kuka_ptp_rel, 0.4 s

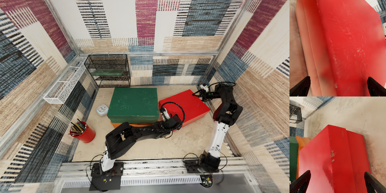R joints -27 146 138 -82 -56 -25, 500 -404 108, 37 74 -56, 12 -63 -76, 92. L joints -65 116 77 -1 -26 -72, 294 -153 100, 67 -45 -59, 6 -76 65, 93. Camera -42 57 796, 63 -1 -78, -3 -100 -1

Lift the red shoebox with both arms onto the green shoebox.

R: PTP_REL {A1 0.65, A2 -2.32, A3 -4.59, A4 2.36, A5 0.00, A6 0.69}
R: GRIP(91.3)
L: PTP_REL {A1 0.00, A2 1.40, A3 2.20, A4 -0.31, A5 0.21, A6 -0.31}
